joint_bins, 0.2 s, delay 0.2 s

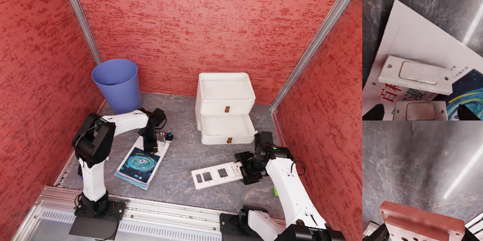R joints -2 63 48 -66 -13 69, 191 -274 127, 17 21 -96, -92 -31 -23, 70. L joints -27 112 77 -57 -1 47, 309 150 41, -2 4 -100, -96 -27 1, 79. Camera -114 -32 821, 62 4 -78, 10 -99 2

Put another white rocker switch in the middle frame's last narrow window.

128 128 128 128 128 128 154 128 128 128 128 128 127 106
